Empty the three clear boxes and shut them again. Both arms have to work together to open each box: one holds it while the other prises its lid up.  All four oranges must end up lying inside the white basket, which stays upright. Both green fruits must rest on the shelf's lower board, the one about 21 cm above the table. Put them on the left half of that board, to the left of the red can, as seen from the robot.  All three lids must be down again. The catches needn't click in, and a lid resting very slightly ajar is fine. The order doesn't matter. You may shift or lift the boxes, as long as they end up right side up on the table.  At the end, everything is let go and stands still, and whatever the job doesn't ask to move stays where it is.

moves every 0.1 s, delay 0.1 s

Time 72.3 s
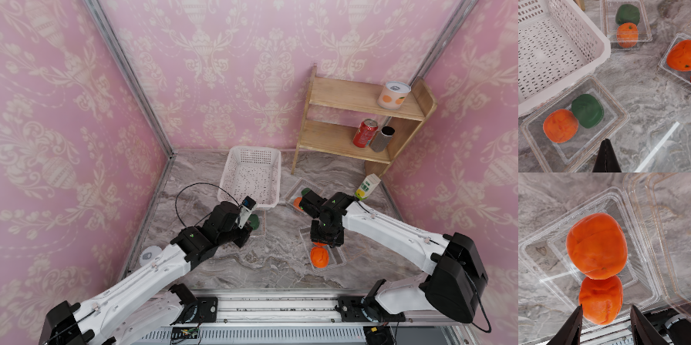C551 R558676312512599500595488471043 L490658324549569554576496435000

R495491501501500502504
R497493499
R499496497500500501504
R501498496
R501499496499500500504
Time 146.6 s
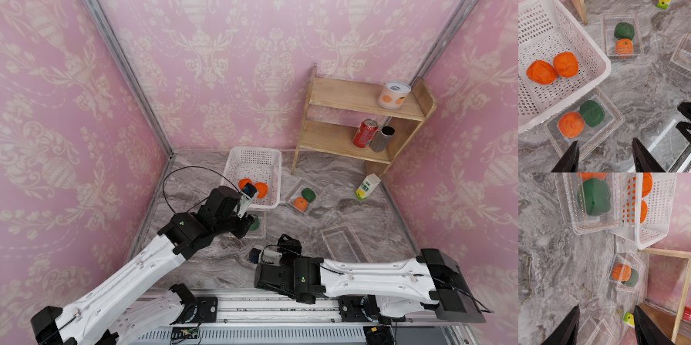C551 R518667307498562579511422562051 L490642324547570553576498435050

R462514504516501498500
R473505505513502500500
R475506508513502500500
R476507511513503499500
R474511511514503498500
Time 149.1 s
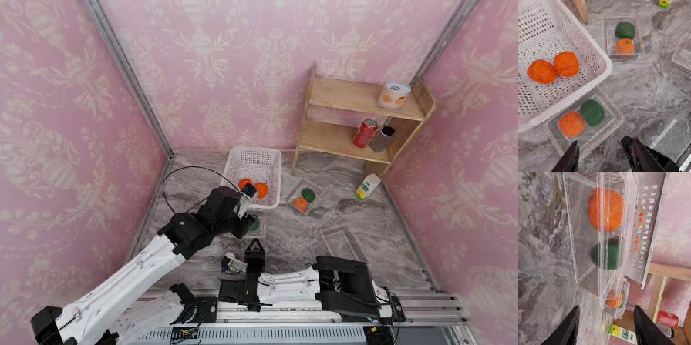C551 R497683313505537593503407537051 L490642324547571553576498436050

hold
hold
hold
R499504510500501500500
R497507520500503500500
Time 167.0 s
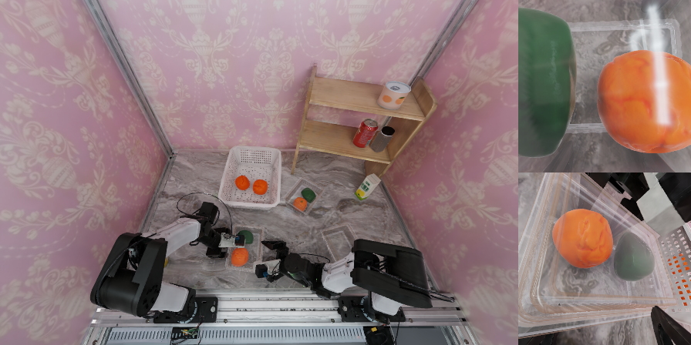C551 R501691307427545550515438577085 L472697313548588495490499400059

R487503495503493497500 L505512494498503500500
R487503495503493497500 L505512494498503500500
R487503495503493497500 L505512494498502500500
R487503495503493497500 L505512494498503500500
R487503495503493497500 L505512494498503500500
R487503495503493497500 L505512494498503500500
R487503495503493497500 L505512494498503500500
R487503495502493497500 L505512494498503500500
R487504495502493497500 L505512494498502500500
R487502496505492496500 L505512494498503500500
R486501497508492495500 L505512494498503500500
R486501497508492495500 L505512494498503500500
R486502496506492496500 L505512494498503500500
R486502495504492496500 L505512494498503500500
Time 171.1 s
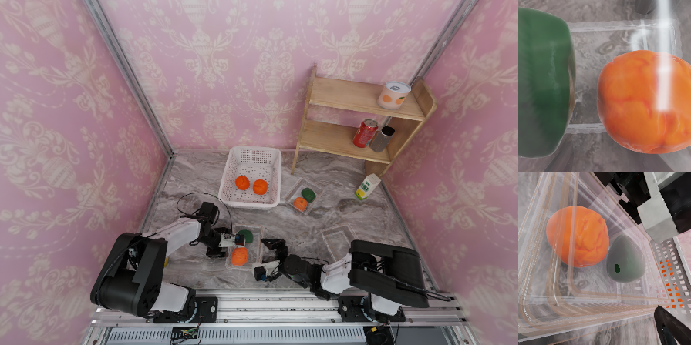C551 R500690308428542556511428568090 L472697313548588495491499400059

R487502494509491495500 L506512493498504500500
R487504493507491496500 L506512493498503500500
R490505495503494497500 L504512493498503500500
R493505495501495498500 L503512493498503501500
R493506496500495498500 L503512493498503501500
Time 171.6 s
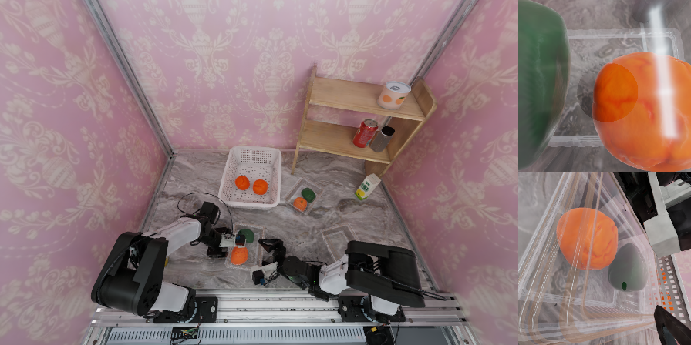C551 R499689308427539556506422562090 L472697313548587494490499400059

R493506496500496498500 L503512493498502501500
R493506496500496498500 L503512493498502501500
R493506496499496498500 L503512493498502501500
R494506496499496498500 L503512493498502501500
R493506496499496498500 L503512493498503501500
R493506496499496498500 L503512493498502501500
R493506496499496498500 L503512493498502501500
R493506496499496498500 L503512493498502501500
R500503497499496498500 L501506497498502501500
R506501499499496498500 L499500500498503501500
R519499497499496498500 L491491501498503501500
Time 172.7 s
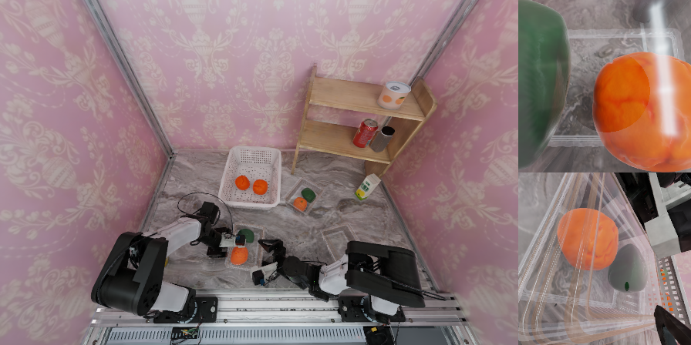C551 R499689308427539556505421562090 L472697313548587494490499401059

R530498493499496499500 L483482503
R529496495502493497460 L477470503
R518494498505490497460 L473462504
R507492499506489498460 L479464502501503500500
R503493498507486497460 L481462498500503500500
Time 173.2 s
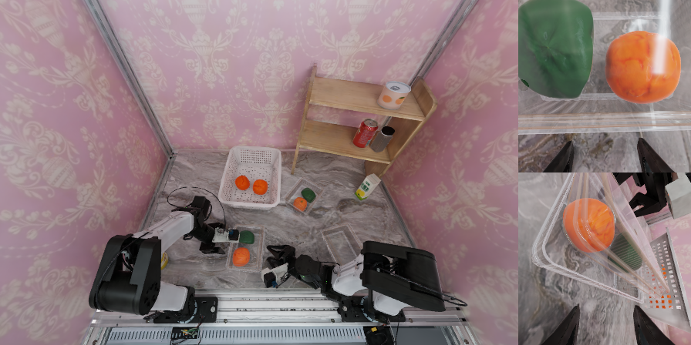C551 R508689306425542552498421561043 L465688316548588494491498400059

R502493496508484496460 L484462495499504500500
R501492497509484497477 L486463495499503500500
R502493496509483496500 L488465496
R502496495509483495500 L490470494
R503496495509484495500 L491474495
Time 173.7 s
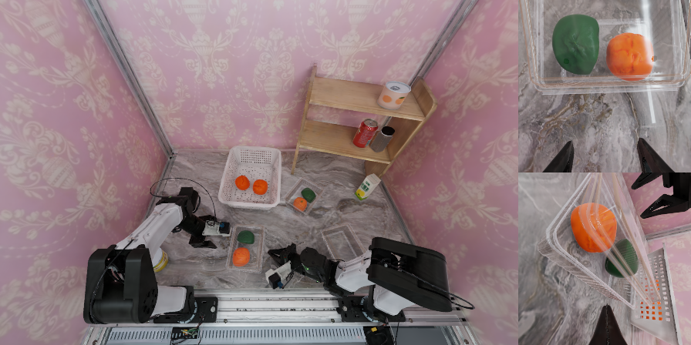C551 R508686307420541543486416552000 L460677317547588493489497401059

R502497494507487496500 L494480495
R503498493508484494500 L496485496
R504497494509481493500 L498489497
R505496495511478492500 L498491499
R504495494512476492500 L498491501
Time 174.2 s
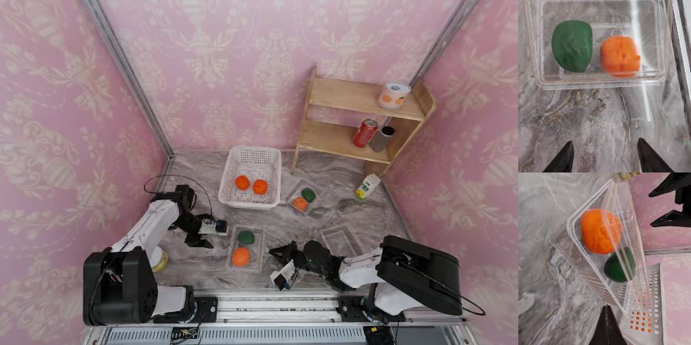C551 R510685307416542534473413540000 L459674315547587490488495401059

R502495492512475492500 L498491501
R502496491512474492500 L498492501
R499497491510477493500 L499496500
R496499492508480494500
R496500492505485495500
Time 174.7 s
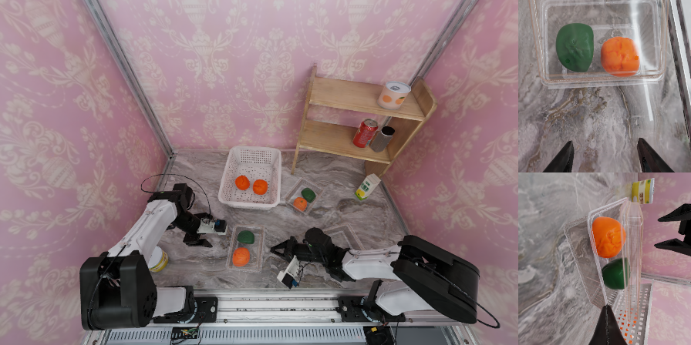C551 R510683307413545521459411521000 L458672316547588492488497401059

R498500494503490497500
R501501495501494498500
R502501497500496499500
R501499498500497500500
R501499498
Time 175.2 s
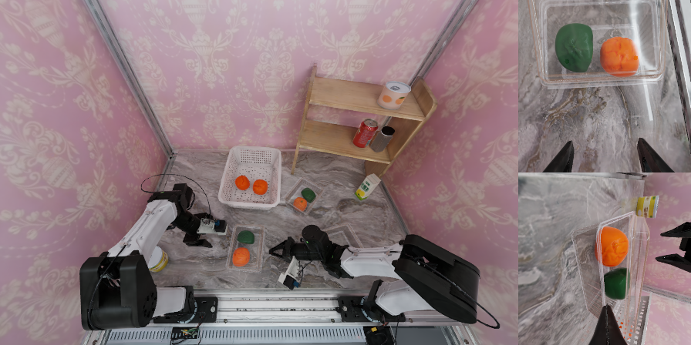C551 R509683305413548515454412514000 L458672315547588492487497401059

R500498499
R500498500
R500498500
R500497501
R499498500
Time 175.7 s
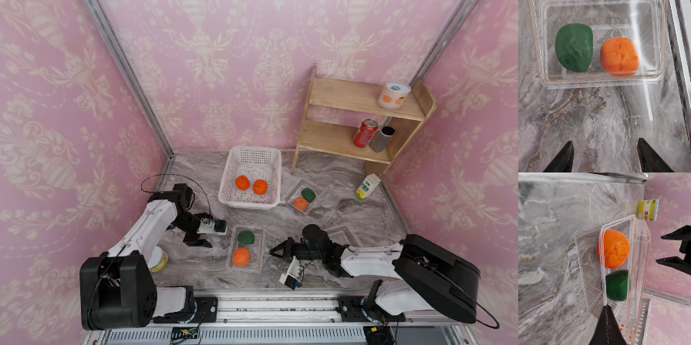C551 R509684305413548513454412514000 L458672315547588492487497401059

R499498501
hold
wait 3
R496503503500498500500 L494497506500496499500
R491505507500497500500 L488494511500492499500
R484509507500497500500 L482489518499487499500
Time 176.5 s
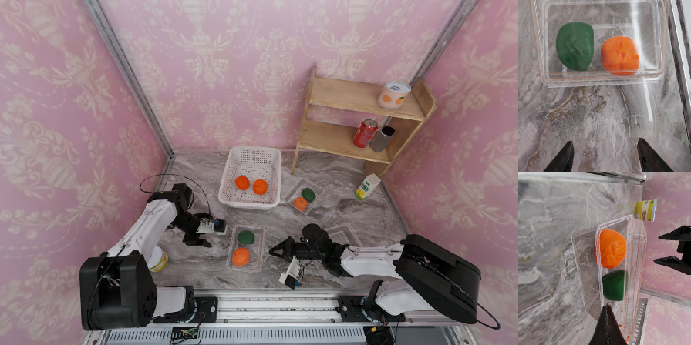C551 R508683306412547512455412513000 L456671317548588494491498400059

R479513504 L481486521498485499500
R476513501 L481484522496481499500
R474510501 L482483522495478498500
R480501501 L486483522494476498500
R487494502500502499500 L490483522494475498500
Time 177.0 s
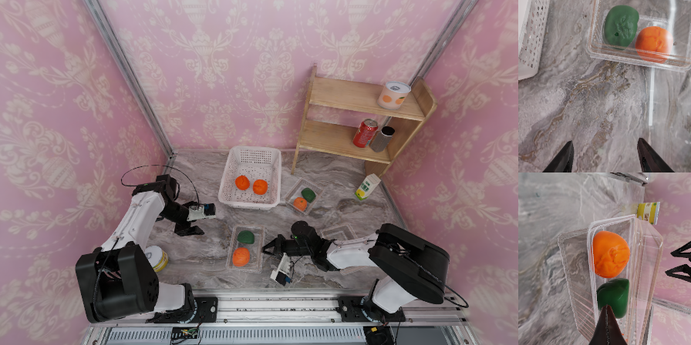C551 R499686308412547509454412511000 L447665328547588506515499401059

R492489502499502498500 L496484522493474499500
R493487501499502497500 L498484523493473499500
R493485500499502497500 L501484523493473500500
R493486499498502496500 L502485524494472501500
R492488499497502495500 L505486524494472502500
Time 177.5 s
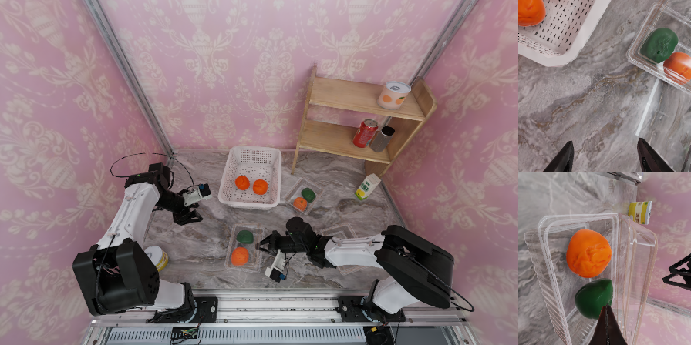C551 R495678309412546510455411510000 L444658336543589516545494411059

R491489499497502495500 L506486525495472502500
R489489499497502495500 L505486526496472502500
R489490499497502495500 L505487527497472503500
R488489499498502495500 L506487527498472503500
R488489499498503495500 L506487527499472503500
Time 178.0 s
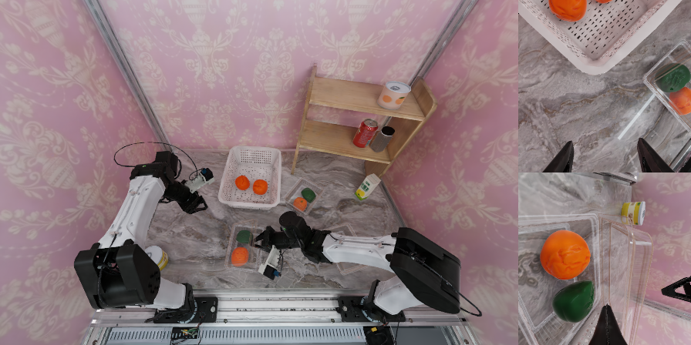C551 R490672310413549509452413510000 L447652344535591523570491430059

R487489499498503495500 L506486527500471503500
R486489500498503495500 L506486528501470504500
R485490500498502495500 L506486529501470504500
R484493501498502495500 L506486529502470504500
R483499500497502494500 L506487528502470504500
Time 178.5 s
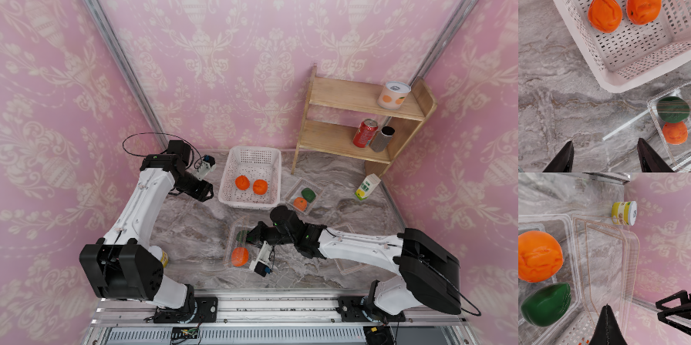C551 R483662310414549510451413509000 L450647351522593530589493456059

R482505500496503493500 L505487526503470504500
R481509500496503492500 L504489523503473503500
R481509501497503493500 L503491518502476503500
R480509502497502493500 L501495513502483502500
R479509502497502493500 L500498509501490502500
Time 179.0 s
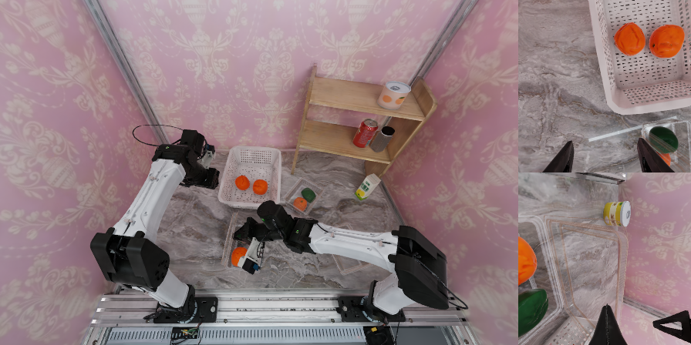C551 R476659311415552510449415510000 L453643357511593536598496480059

R478510501497502494500 L499500506501494502500
R478512501498503494500 L500499506502497502500
R486514500498503494500 L501499506502498501500
R487515500498503494500 L501499506
R487515500498502495500 L502499506
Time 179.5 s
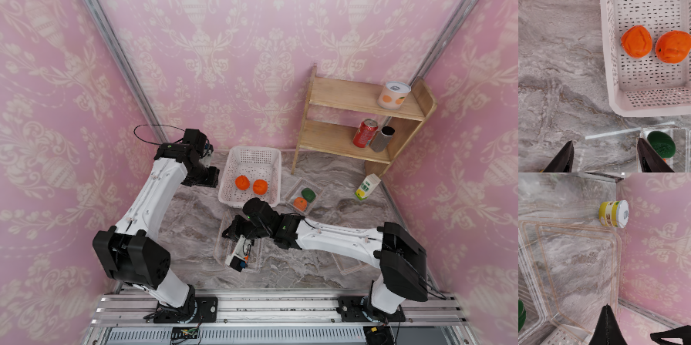C551 R468658312417555510446417511000 L452643358508593536599497487059

R485515501498502495500 L501499506
R489515500498502496500 L501498505
R491515499498502496500 L500498504
R492514499498502496500 L500498503
R489514499498502496500
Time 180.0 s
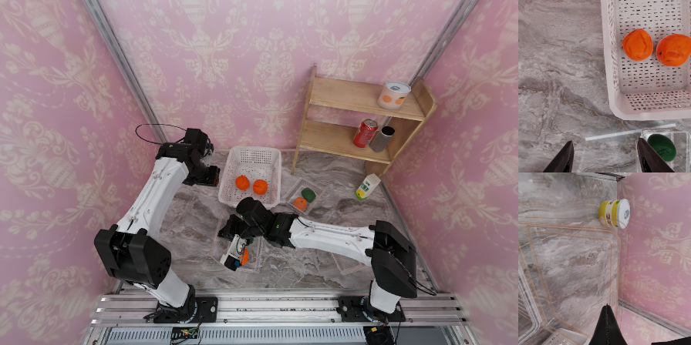C551 R464659313418556509445417511000 L453643359507593537599497487059

R488515499498502496500
R488515499498502496500
R491514499499502496500
R495514499499502497500
R497513499499502497500
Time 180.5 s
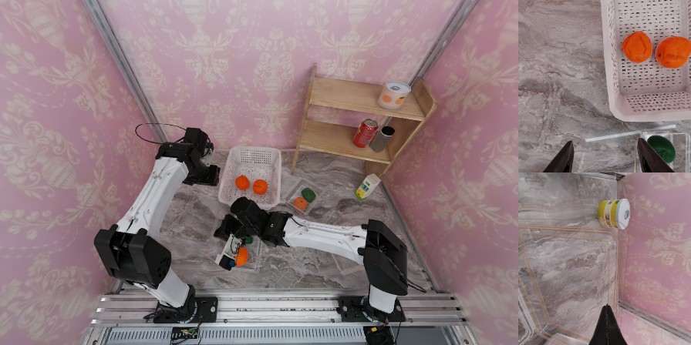C551 R461659313419557509444418512000 L453643359507592538599497487059

R497513499499502497500
R497513499499502497500
R497513499498502497500
R498512499499501498500
R499508499
R500503500
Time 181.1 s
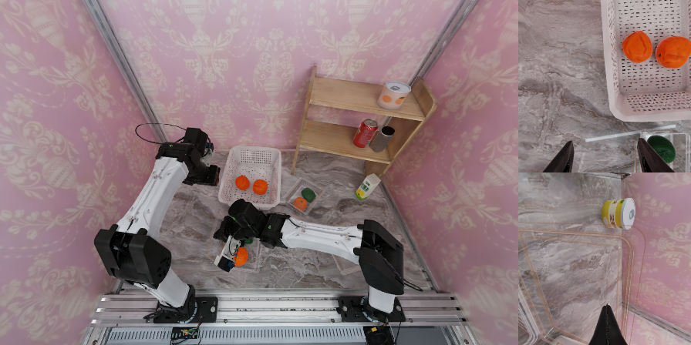C551 R460662313420559510442420513000 L453643359507592538599497487059

hold
hold
hold
R511499498
R522497497
R531495496
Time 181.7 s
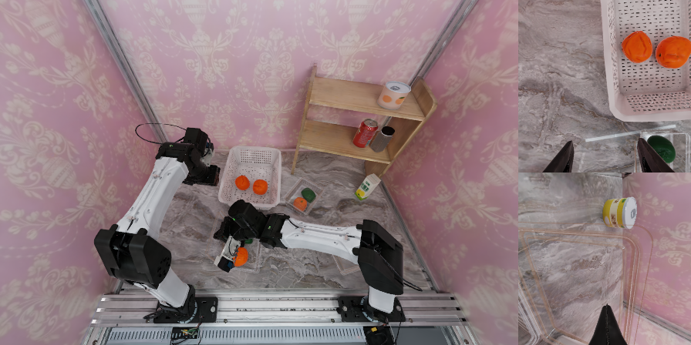C551 R462666312421561510440421514000 L453643359507592538599497487059

R534483496
R523474500499502504500
R515475503497505503500
R510482503493508501500
R510487502490511499500
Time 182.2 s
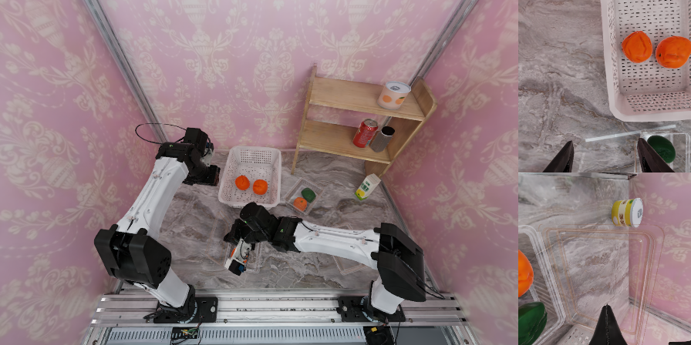C551 R470663310422562510441422519000 L453643359507592538599497487059

R510484503489513499500
R510480504489515500500
R510477505489517501500
R510477504488518501500
R510479503487519500540
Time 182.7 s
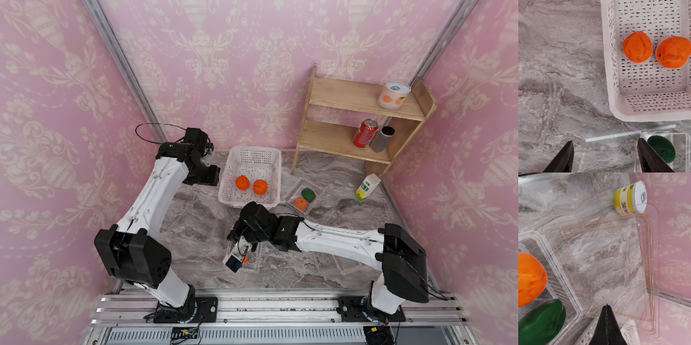C551 R473663312427566515443428540000 L453643359507592538599497487059

R509480502486519500540
R509482502485521500540
R510483502485522500540
R511483501484523500539
R511484501484523500520
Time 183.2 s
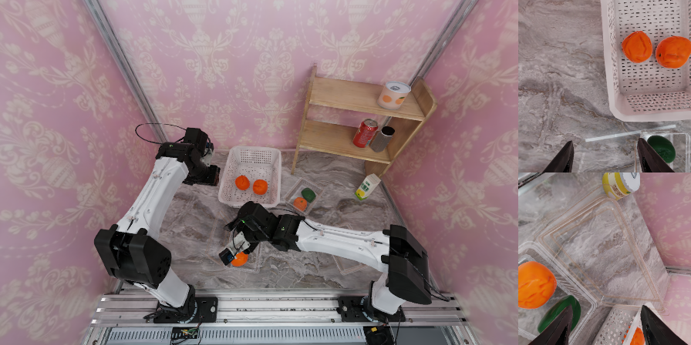C551 R474662313432571520453437562073 L453643359507592538599497487059

R511484502484524500500
R511485502484524500500
R511488502484525500500
R511491501484525500500
R511494501484525500500
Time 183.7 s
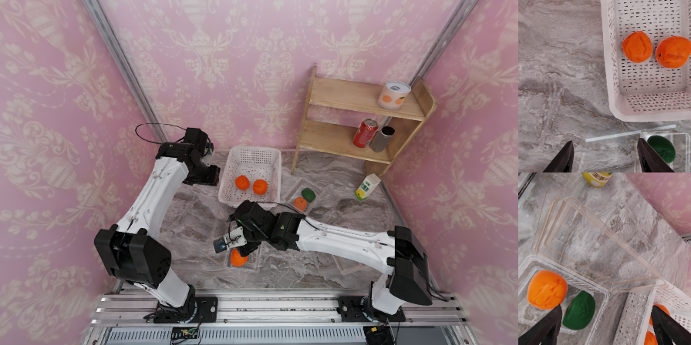C551 R476659313439575525474452584085 L453643359507592538599497487059

R510496501485525500500
R510498502485526499500
R509501502485526499500
R509503502485526499500
R510504502485527498500
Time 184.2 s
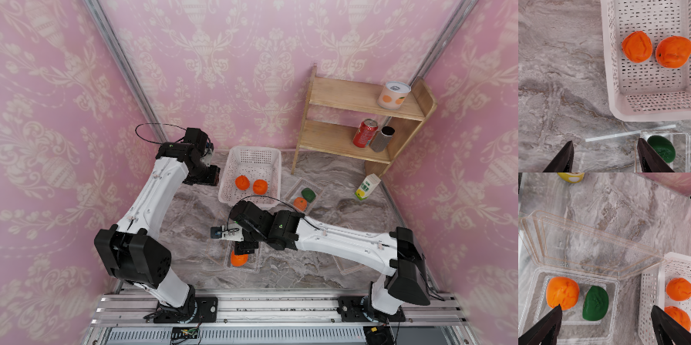C551 R478658313446580528504469595085 L453643359507592538599497487059

R510504502486527499500
R510503502487527499500
R511504502487527499500
R510504502487527499500
R510504502488528499500
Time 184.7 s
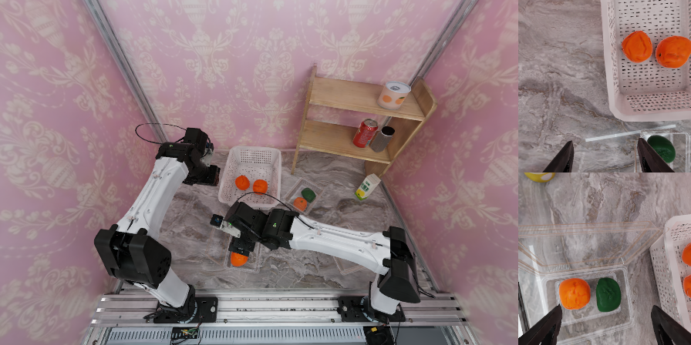C551 R480659314456584530535485593085 L453643359507592537599497487059

R511504502489528498500
R512505502489528498500
R512505502490528498500
R513507502490528498500
R512507502491528498500
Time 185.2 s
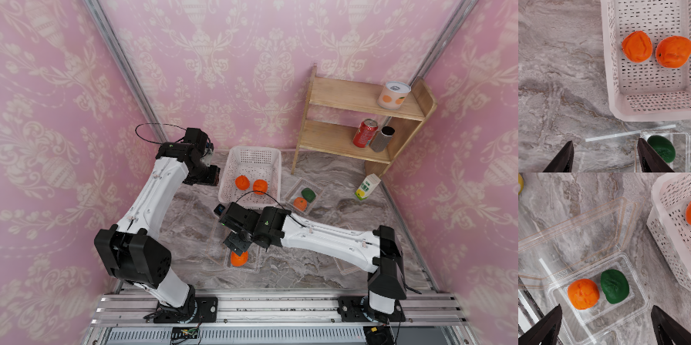C551 R481660315466588532563497577085 L453643359507592537599497487059

R512508502491528497500
R512508502491529497500
R513509502492529497500
R514510502492529496500
R514510502493528496500
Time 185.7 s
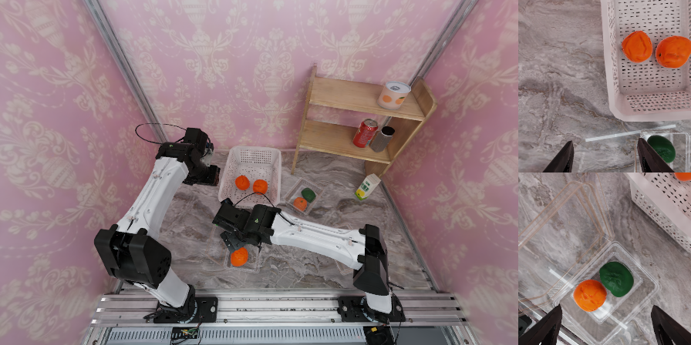C551 R482664315476592531585504552085 L453643359507592537599497487059

R513511502494527496500
R514512502494526495500
R513512502495525495500
R512513503495524495500
R513514503495524494500
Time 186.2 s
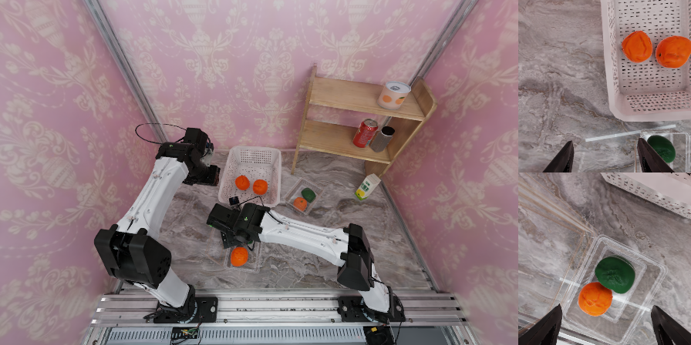C551 R482668316486595529597507523085 L453643359507592537599497487059

R514514503496523494500
R514514503496521494500
R515510503498515494500
R513508503498513495500
R512507503498511495500
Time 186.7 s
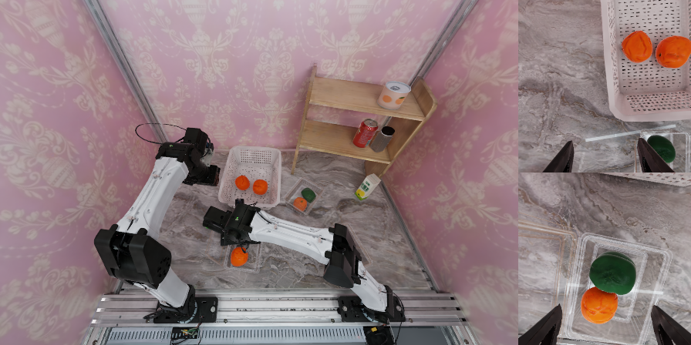C551 R483673316494596526600506503085 L453643359507592537599497487059

R511507504499511495500
R511509503498510494500
R511509503498510494500
R512508503498509494500
R513505503499506495500
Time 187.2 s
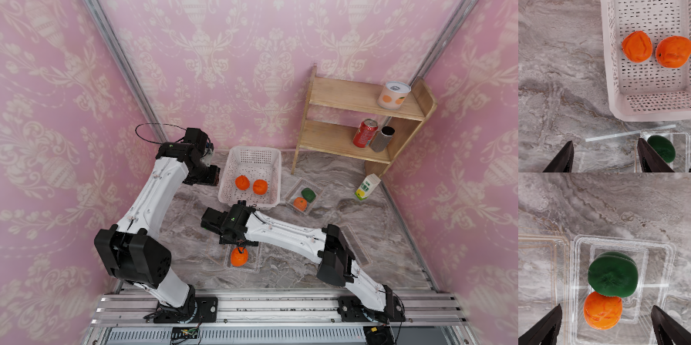C551 R482676316497597525599505491085 L453643359507592537599497487059

R513502502499504495500
R513501503499502495500
R513501503499501495500
R512501503499501495500
R512501503499501495500
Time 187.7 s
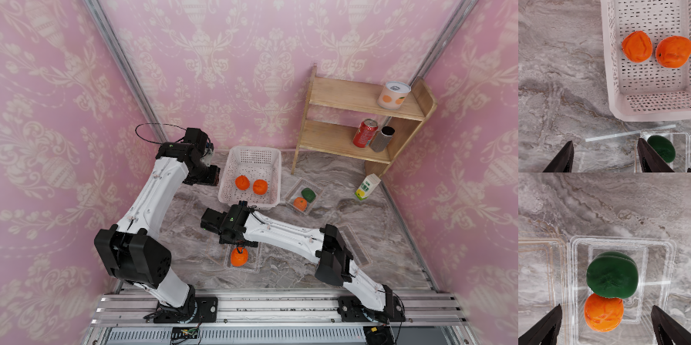C551 R483677316498597524599505487085 L453643359507592537599497487059

R511501503499501495500
R508500503500501497500
R504500502
R502500500
hold
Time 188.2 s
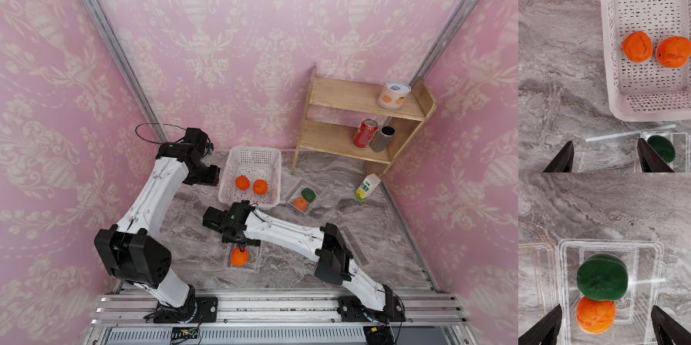C551 R485677317502597523599501486085 L453643359507592537599497487059

hold
hold
hold
hold
hold
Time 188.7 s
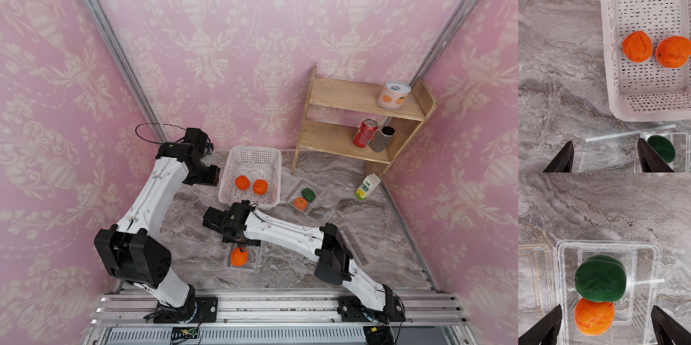C551 R486678317503597524599500486085 L453643359507592537599497487059

R499498500
R498498500
R498498500
R497506504
R496515508500501501500
R497521509
R497524510
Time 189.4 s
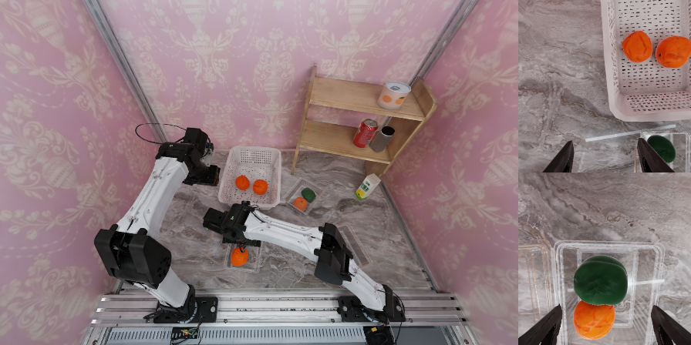C551 R485680318503597524599501486085 L453643359507592537599497487059

R499524508
R499521506
R500519504
R500516504
R501513504
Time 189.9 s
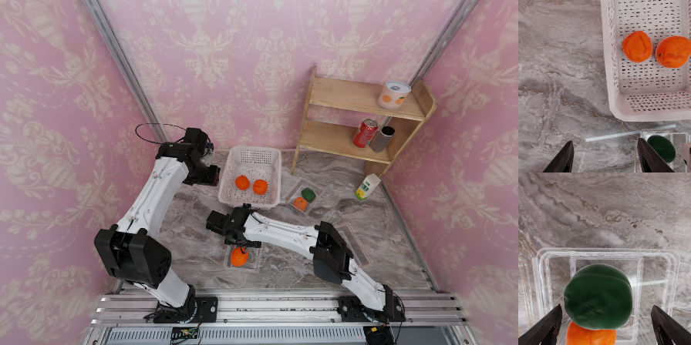C551 R486687318504597523599499485085 L453643359507592537599497487059

R501511504
R500512504
R498509505
R497506505501500503500
R497505505
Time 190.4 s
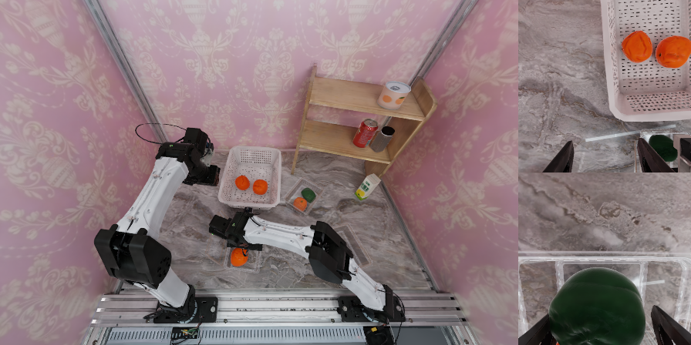C551 R487693318504597523599499485085 L453643359507592537599497487059

R499506504
R500506504
R499507504
R499505504
R499503504
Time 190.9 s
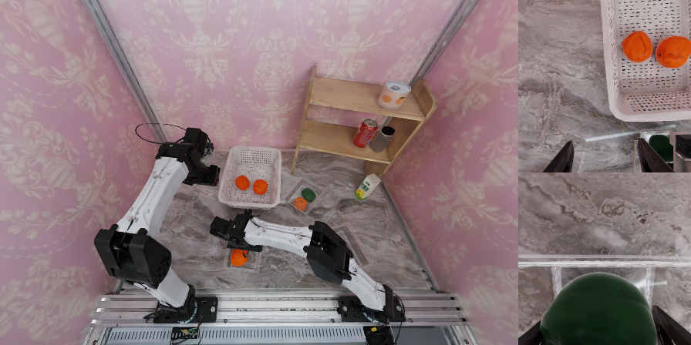C551 R487696318504597524599500485085 L453643359507592537599497487059

R499502504
R500501504500500501494
R500500504500500500494
R501501503500500500489
R500500503500500500489
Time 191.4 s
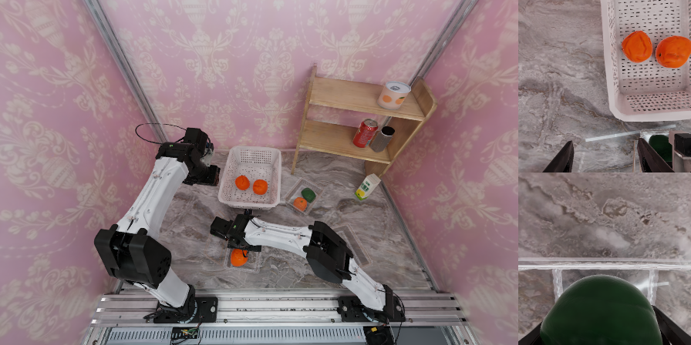C551 R487697319503597524599501484076 L453643359507592537599497487059

R500500502500500500489
R500500501500500500489
R499500500500500500489
R499500500500500500489
R499500500500500500489
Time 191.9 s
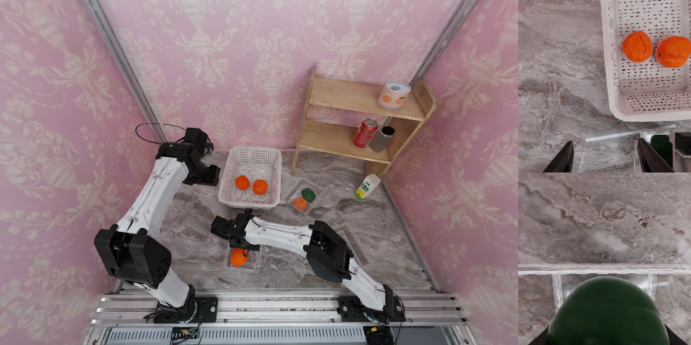C551 R487697319503597524599501484064 L453643359507592537599497487060

R499500500500500500494
R499500500500500500494
R499500500500500500494
R500500500500500500504
hold
